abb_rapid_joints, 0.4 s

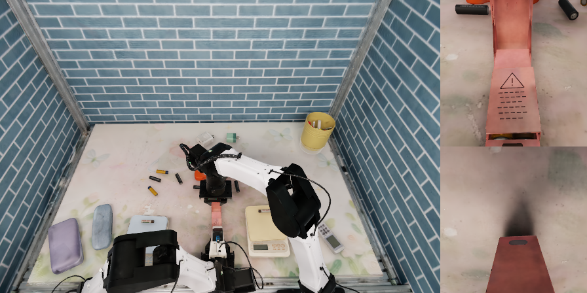R joints 42 119 97 -68 0 44, 293 -33 83, 0 1 -100, -3 -100 -1, 29. L joints -84 125 60 -12 -66 -76, 190 -36 15, 92 1 -40, 0 -100 -1, 32. Camera -143 -31 866, 66 -2 -75, -3 -100 1
T_ROB_R: MoveAbsJ [42.4,119.3,97.1,-67.6,0.1,44.4], vmax, fine, tool0;
T_ROB_R: g_MoveTo 29.0;
T_ROB_L: MoveAbsJ [-84.3,124.5,59.5,-12.4,-66.1,-75.7], vmax, fine, tool0;
T_ROB_L: g_MoveTo 31.7;

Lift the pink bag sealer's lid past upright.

T_ROB_R: MoveAbsJ [39.4,127.2,104.9,-68.0,-0.1,39.7], vmax, fine, tool0;
T_ROB_R: g_MoveTo 59.7;
T_ROB_L: MoveAbsJ [-84.0,124.4,59.6,-12.3,-64.7,-74.9], vmax, fine, tool0;
T_ROB_L: g_MoveTo 0.0;
